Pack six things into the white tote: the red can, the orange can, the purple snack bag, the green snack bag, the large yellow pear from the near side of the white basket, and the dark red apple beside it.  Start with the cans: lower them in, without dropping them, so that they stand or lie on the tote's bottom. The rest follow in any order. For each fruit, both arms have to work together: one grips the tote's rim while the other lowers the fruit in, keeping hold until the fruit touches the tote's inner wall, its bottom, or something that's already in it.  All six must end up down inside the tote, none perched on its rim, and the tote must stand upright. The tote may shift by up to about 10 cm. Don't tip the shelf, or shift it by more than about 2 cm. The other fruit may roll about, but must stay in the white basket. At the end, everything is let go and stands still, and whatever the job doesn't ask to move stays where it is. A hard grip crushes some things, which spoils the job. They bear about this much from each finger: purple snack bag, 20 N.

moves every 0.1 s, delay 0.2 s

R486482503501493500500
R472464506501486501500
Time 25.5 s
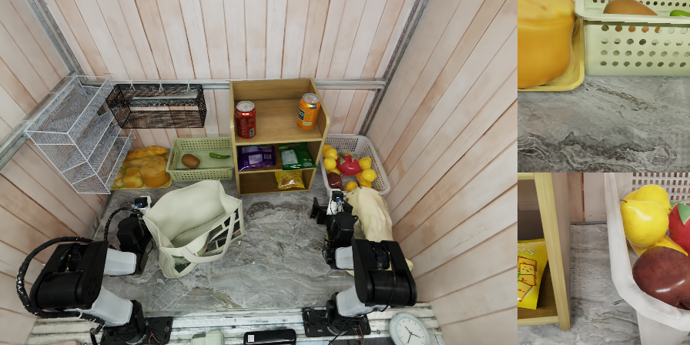C550 R567692377504518598600498496093 L407700373506527596600492496094

R460444510503479501500
R450433513504475501500
R447442510500473500500
R446452506497472500500
R446454504496472500495
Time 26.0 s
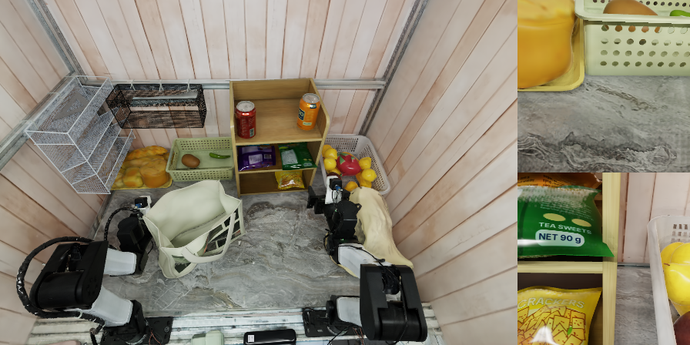C550 R557673381488511599599499512093 L407700373506527596600492496094

R446450503497473500495
R445446502499473500500
R446444502500474499500
R445449505499475499500
R444454508498476499500
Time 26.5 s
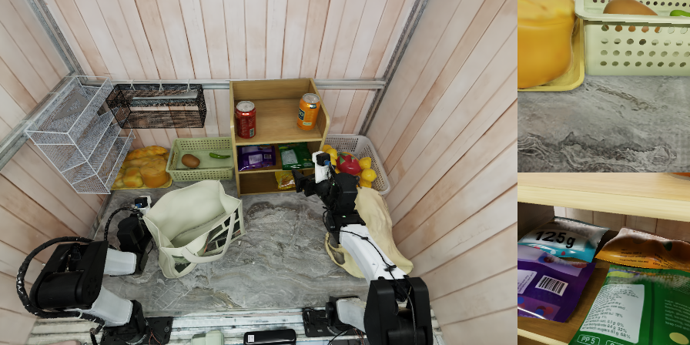C550 R538650385458510590590499543089 L407700373506527596600492496094

R449465510498480499500
R456473510498483499500
R461481512498486499500
R465484514498488500500
R473487510499491500500
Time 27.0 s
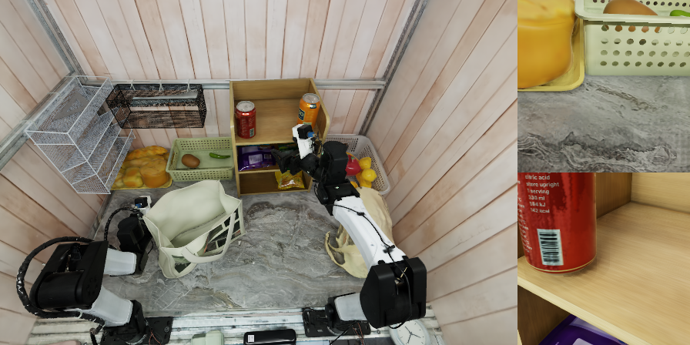C550 R519633390437508577577499564089 L407700373506527596600492496094

R477489508500493500500
R480489507501494500500
R480487508501494500500
R482488507501494500500
R485489505501495500500
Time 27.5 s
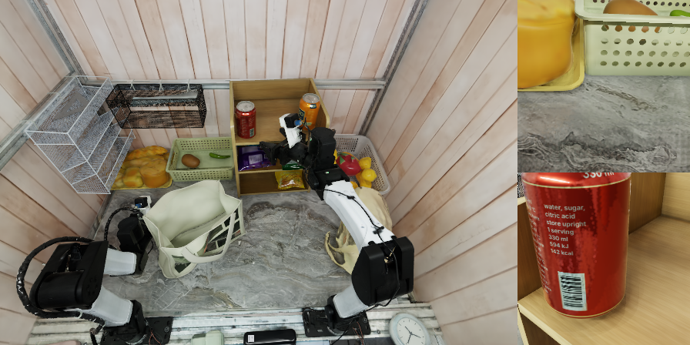C550 R510630396430510571571500570089 L407700373506527596600492496094

R487490503501495500500
R487491502501495500500
R488491502502495501500
R487491503502495501500
R488491502502496501500
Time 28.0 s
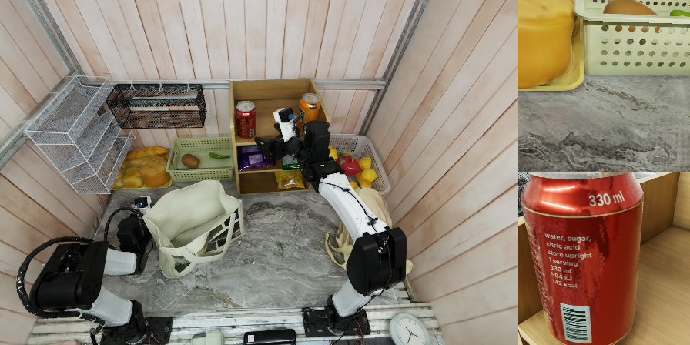C550 R507629399428510569569500572089 L407700373506527596600492496094

R490489501502496501500
R493489498502497500500
R494490498502497500500
R494492498502497500500
R495493498
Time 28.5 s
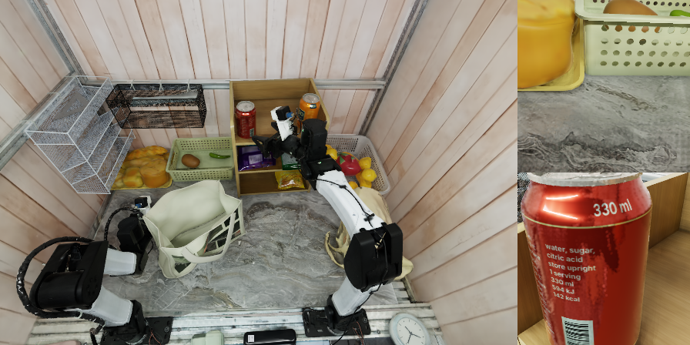C550 R505628400427510568568500573089 L407700373506527596600492496094

R495494498
R497496498
R498499499
hold
hold
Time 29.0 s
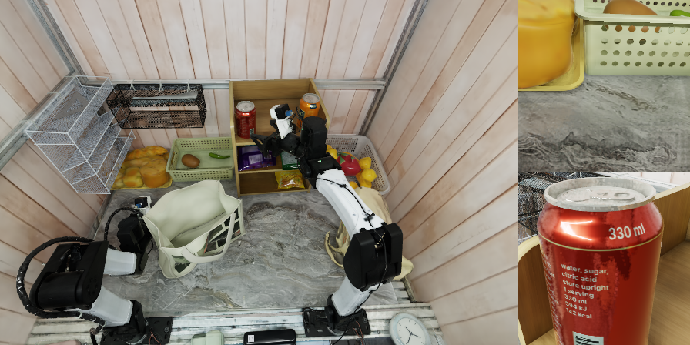C550 R503626399425508566566499575089 L407700373506527596600492496094

hold
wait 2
R490503508500501501493
R482506514500501501493
R481508516500501501495
R485505517
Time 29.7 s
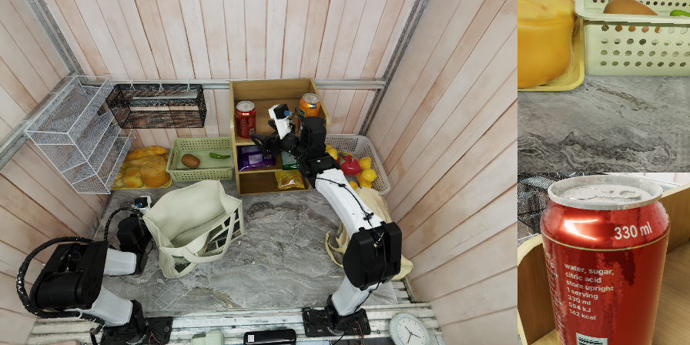C550 R501627400424509565565499576084 L407700373506527596600492496094

R491498517502504501500
R493492516504504502500
R494492513503503502500
R496495511503503502500
R496496510502503502500
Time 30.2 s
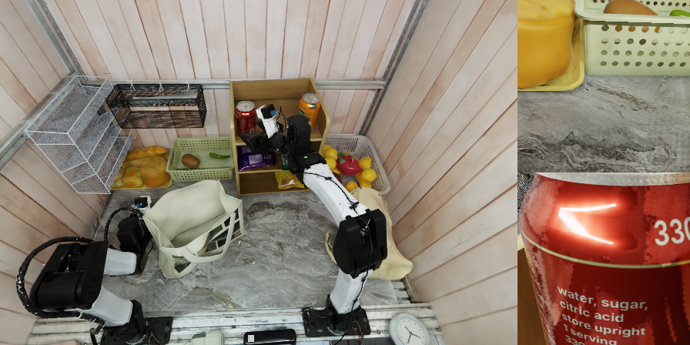C550 R494631405423511563564500577081 L407700373506527596600492496094

R496496510502503502500
R496494510503503502500
R497494510503503502500
R499494508502503502500
R501493506502503502493
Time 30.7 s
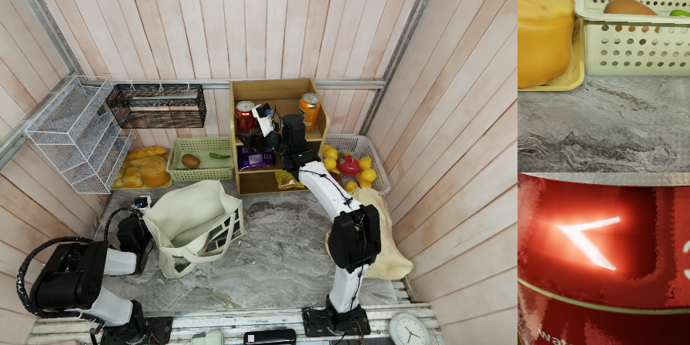C550 R491633408423511563564500577081 L407700373506527596600492496094

R502493504502503502493
R503493503502503502486
R503493503502503502486
R502493503502503502486
R502493502502502502486
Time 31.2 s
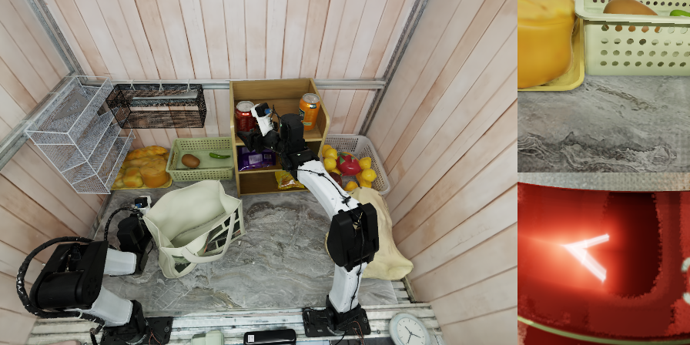C550 R490633409424511564565500576068 L407700373506527596600492496094

R501493501502501502493
R501494501502501502493
R501494501502501502493
R501494501
R501494500
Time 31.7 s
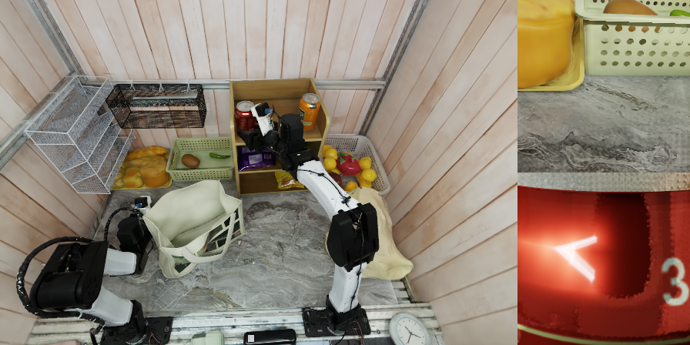C550 R490633409425511565565501576065 L407700373506527596600492496094

R501494500
R500494499
R500495499
R500495499
R500495499
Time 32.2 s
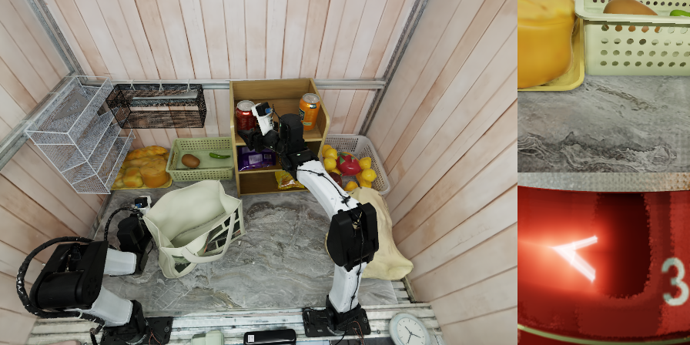C550 R491633410426511566566501575065 L407700373506527596600492496094

R500495499
R500496499
R500497499
R500497499
R500498499
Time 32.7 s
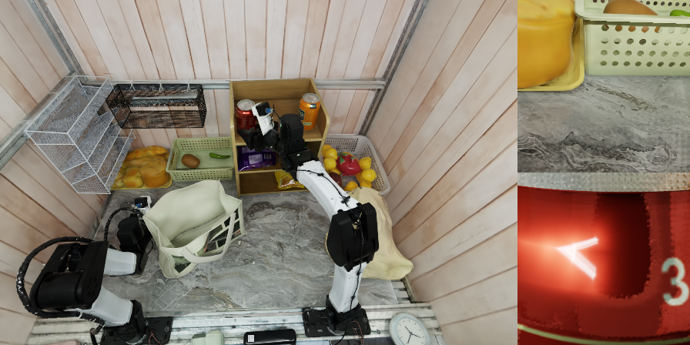C550 R491632410426509566567500575065 L407700373506527596600492496094

R500498499
R500498499
R500498499
R500498499
R500498499
R500498499
R500498499
R500498499
R509484491
R517469483
R516467468501497497490
R512463455503495494490
R508465454505495494490
R496477454504493492490
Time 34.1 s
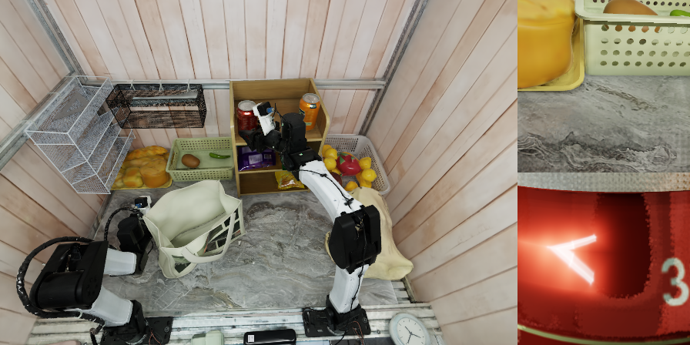C550 R492630406425512565565501576065 L407700373506527596600492496094

R485496458501491489490
R474513459498490486490
R469519459497488484490
R471515459499489484490
R475507459501489484490
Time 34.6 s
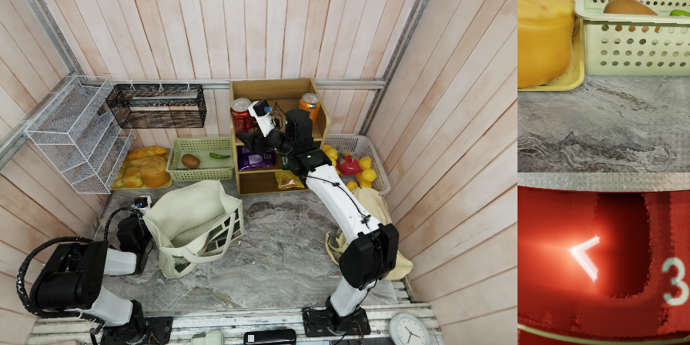C550 R488620391419513558557489582065 L407700373506527596600492496094

R477499460504489485490
R478495461506489485490
R477501464506489484490
R476510466504488482490
R475520469503487480490
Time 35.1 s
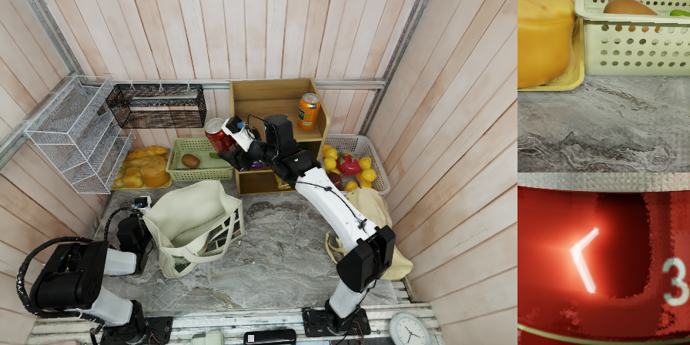C550 R475624377414526543539478590065 L407700373506527596600492496094

R473530474502487478490
R473542476501486476490
R474548477500486475490
R477549476500485474490
R479548476501484475490
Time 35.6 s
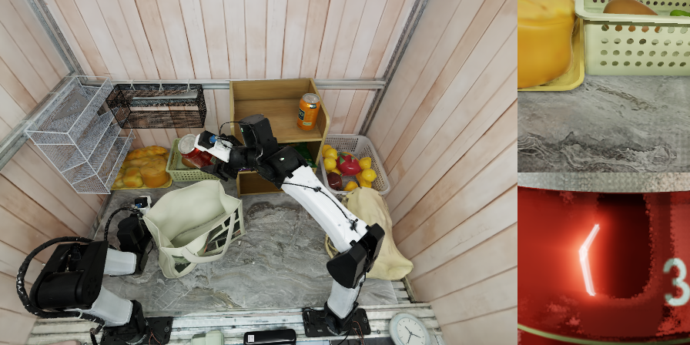C550 R462626364412538530515464592065 L407700373506527596600492496094

R482548476500484476490
R486552476500484476490
R489556477499484475490
R492558477498485475490
R495560478497485475490
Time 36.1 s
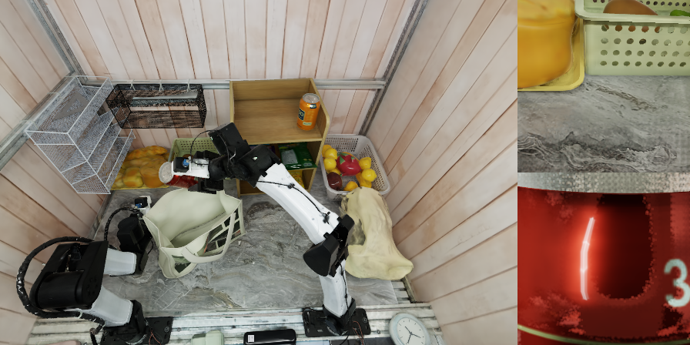C550 R450638357419557515487457590065 L407700373506527596600492496094

R499561478496486476490
R503562480495487476490
R506563481495488475490
R508560482494489476490
R512561484493492477490
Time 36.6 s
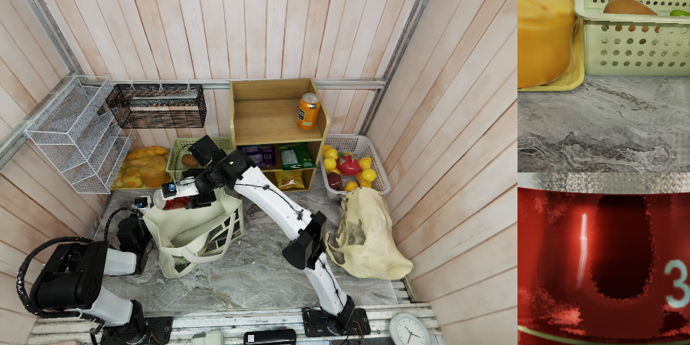C550 R444656352431572504463460584065 L407700373506527596600492496094

R516562484492494477490
R518561485492495477490
R516565487491498479490
R515571487490500480490
R515571487490501482490
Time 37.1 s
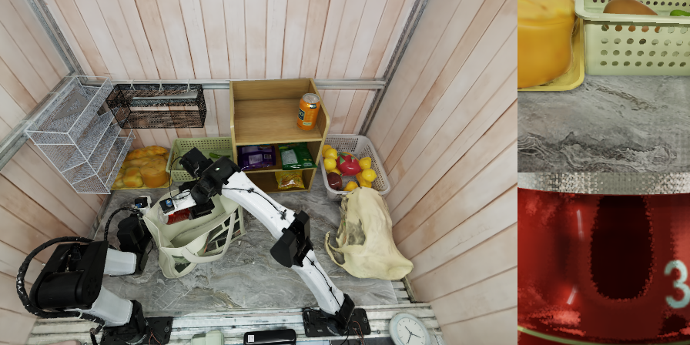C550 R443672351444583500451467581065 L407700373506527596600492496094

R510562488492502487490
R505553490493503492490
R504546489494503494490
R505532489494503495490
R506526488494503495490
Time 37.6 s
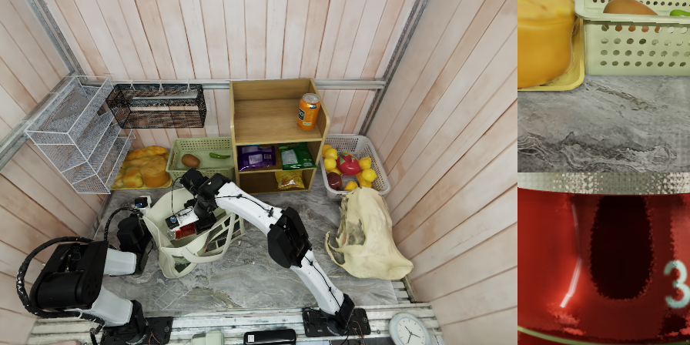C550 R444696350455589495448478583065 L407700373506527596600492496094

R507523488494503495490
R510526485493503494490
R513526484492503493490
R513522484492502493490
R517523482491502491490
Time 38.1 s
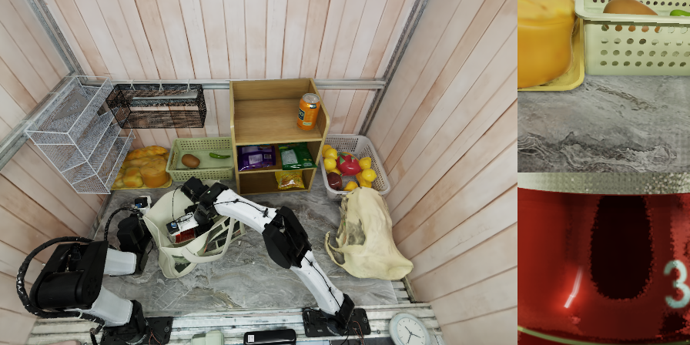C550 R441704351453588498451476584065 L407700373506527596600492496094

R519524481490502490490
R520526480490502489490
R521527479489502489490
R521525479490501489490
R518520482491501491490
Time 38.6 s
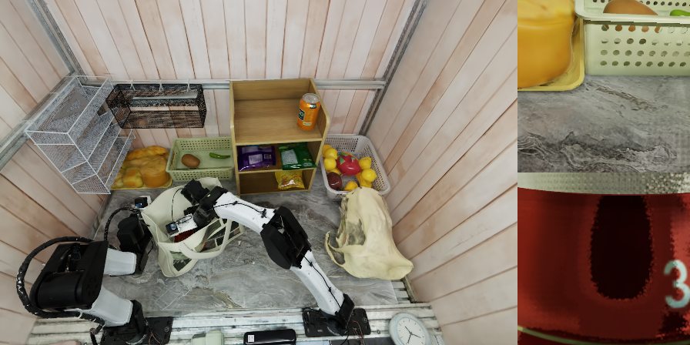C550 R440707351451587499453475585065 L407700373506527596600492496094

R516515484492501492490
R516513484492501492490
R516512484492501492490
R517512483492501491490
R516511484492500492490
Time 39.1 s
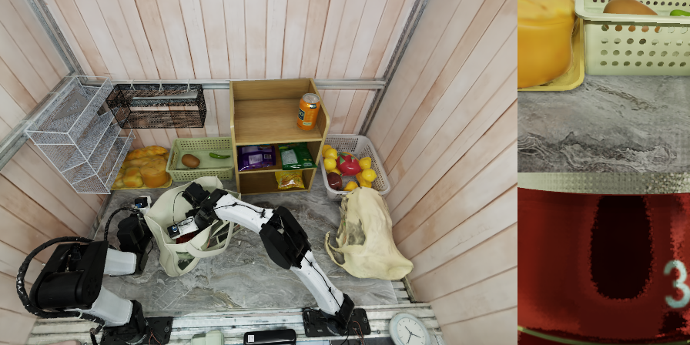C550 R441710350452588498453477585065 L407700373506527596600492496094

R514508486493500493490
R512507488494500494490
R512507488494499494490
R512507488495499494490
R511506489495499494490
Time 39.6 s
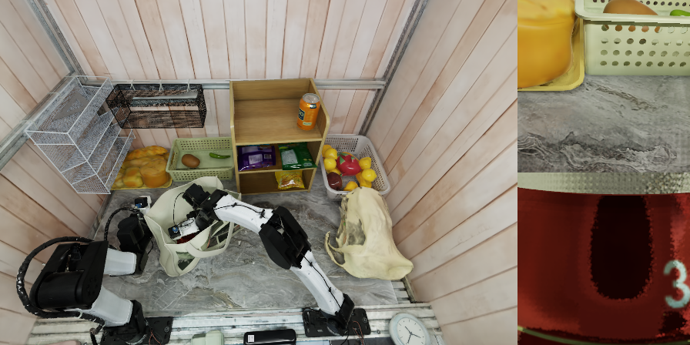C550 R442711350454589496454479586065 L407700373506527596600492496094

R510506490495499495490
R508506492496499496490
R506506495498500497490
R505505497499500497490
R504505498
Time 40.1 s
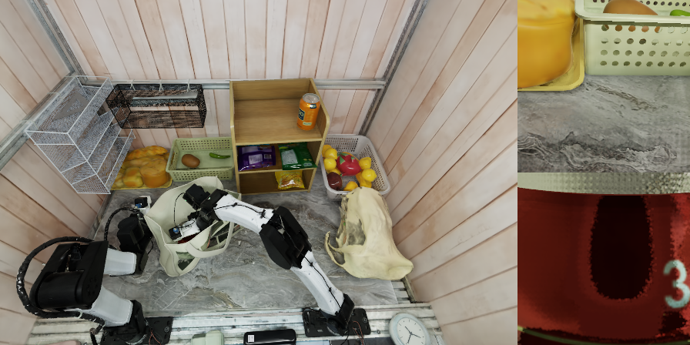C550 R443711348456589493453483587065 L407700373506527596600492496094

R503505499
R503505499
R502505500
R502505500
R502504500
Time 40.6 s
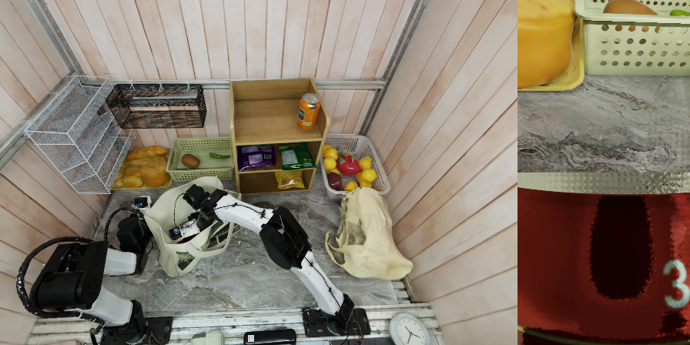C550 R444711347457590493453484587065 L407700373506527596600492496094

R502504500
R502504500
R502504500
R502504500
R502504500
R501504500
R502504501
R502504501
R501503501
R501503501
R501503501
R501503500
R501503501
R501503501
R501503500
R501503500499500499515
R501503501499500499515
R500502501500500500511
R494495504502500504500
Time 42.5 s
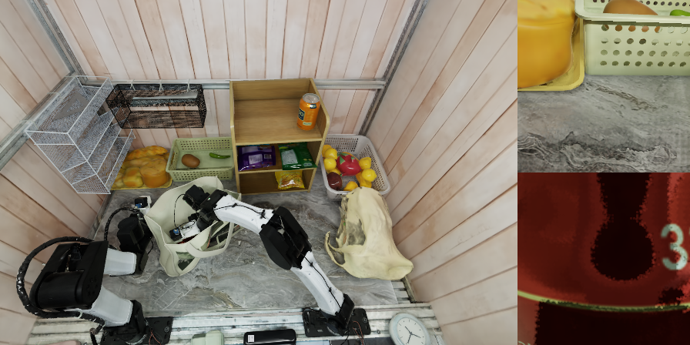C550 R445712346459591492452486587073 L407700373506527596600492496094

R492491506502500505500
R492490505502500505500
R490472510504498507500
R488455514505495509500
R488436515507493511500
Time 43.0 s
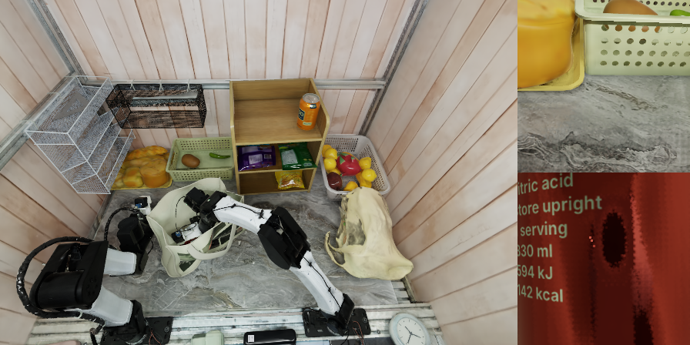C550 R446715345462592491452489587079 L407700373506527596600492496094

R489427513508491513500
R497428507506491512500
R504427502505492511500
R506422502504494512500
R506416501505496514500
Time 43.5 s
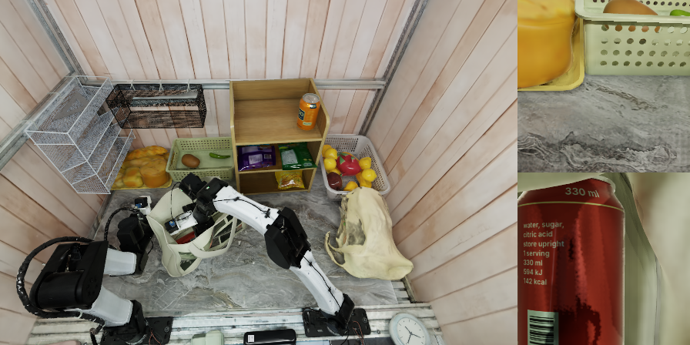C550 R443697349455589494448479583079 L407700373506527596600492496094

R507411502505500516500
R510412502505503517500
R514415504504508519500
R517417507503514522500
R522421510501518523500
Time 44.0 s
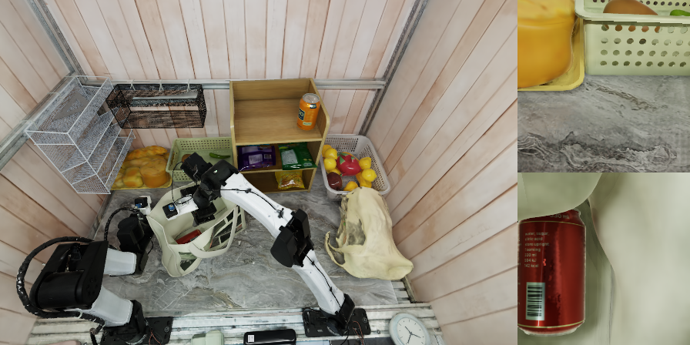C550 R445674350446584497450471581079 L407700373506527596600492496094

R523423514502521525500
R525428519502522525500
R529433520502523525500
R530438521503523523500
R531443521504522522500
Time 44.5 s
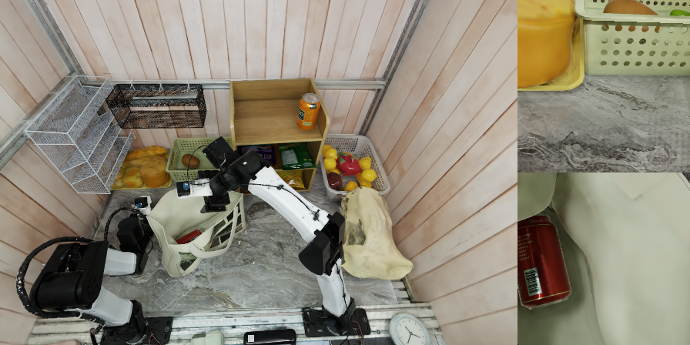C550 R457655353434575510476467591079 L407700373506527596600492496094

R531446522506521521500
R533451523507522519500
R535453525507522518505
R536453525508523518505
R538453525509523517500
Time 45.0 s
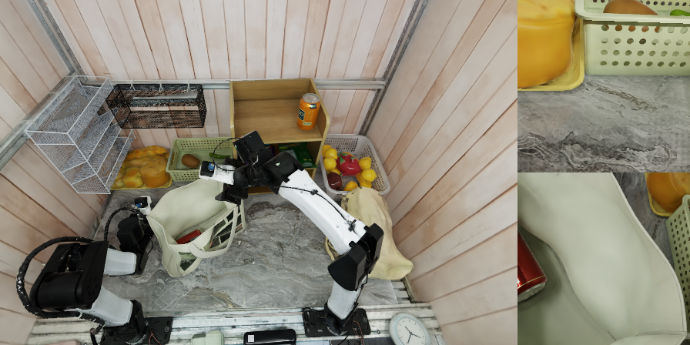C550 R472645358429565526507469595080 L407700373506527596600492496094

R539454524509523517500
R539453524509523517500
R540454524509523516500
R541454524510523516500
R542455523510523515500
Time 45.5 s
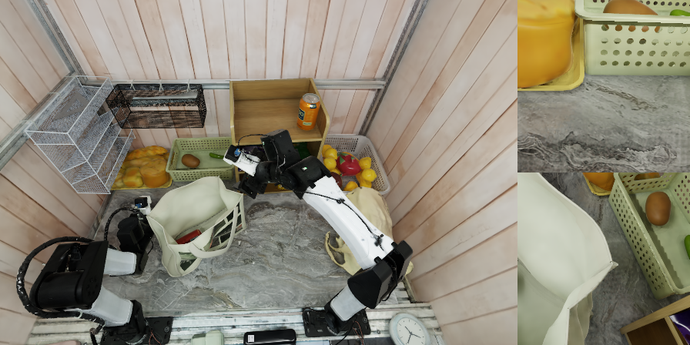C550 R488639365432558545536472589083 L407700373506527596600492496094

R543455522510523515500
R543454521510523515500
R544455520510523514505
R544455520510523514505
R545455520511522513500
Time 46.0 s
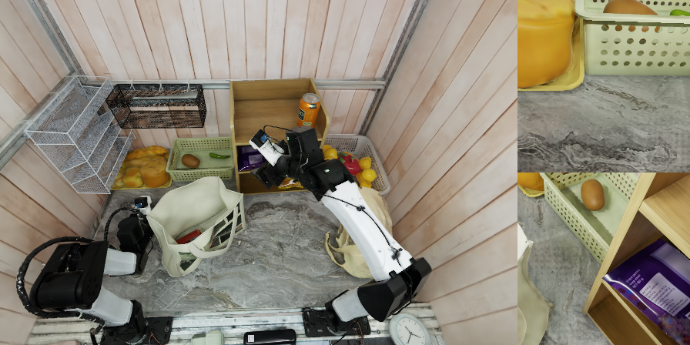C550 R504634372442552563561478576084 L407700373506527596600492496094

R545455519511522513500
R545453519512522513500
R545451519512521513500
R544448522513521512505
R544444524514521512505
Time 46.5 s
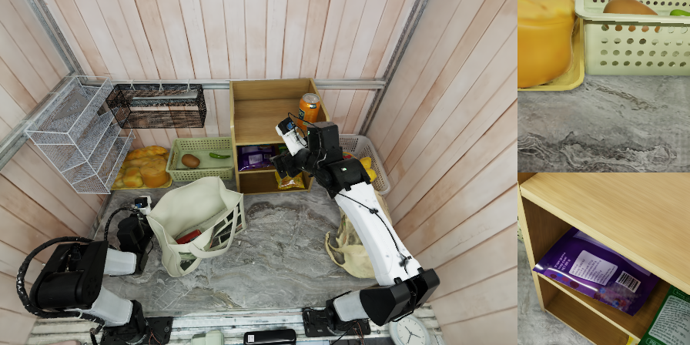C550 R521631379457550575581485557088 L407700373506527596600492496094

R540448524514519511500
R536458531511518510500
R532464536510518509500
R529463538510517508500
R523466527510513507500
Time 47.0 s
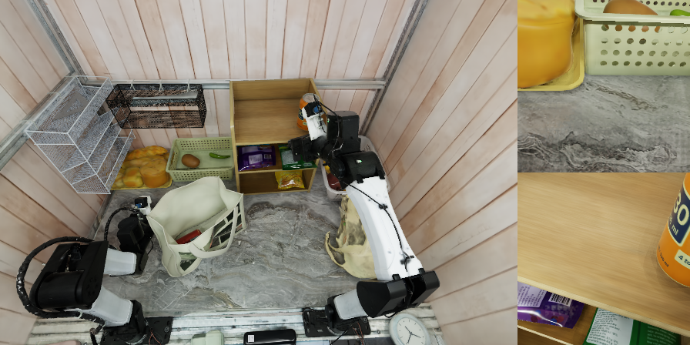C550 R536622387471544585593492536092 L407700373506527596600492496094

R519466523511511506500
R515466520511510505500
R513466522511509504500
R513469520511508504500
R512471516510507503500
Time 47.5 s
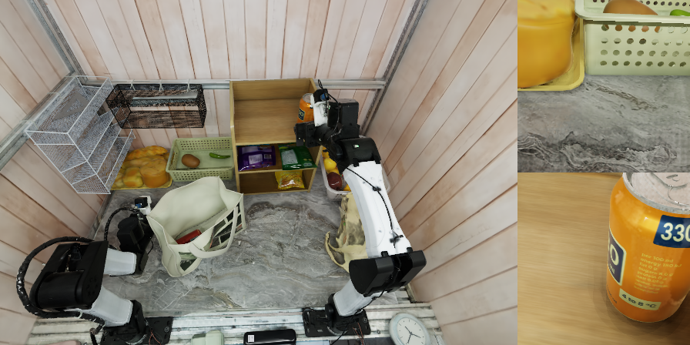C550 R541621398480543588597497523092 L407700373506527596600492496094

R512471514510507503500
R511468513511506503500
R511469512511506503500
R511470512511506502500
R511470511510505502500
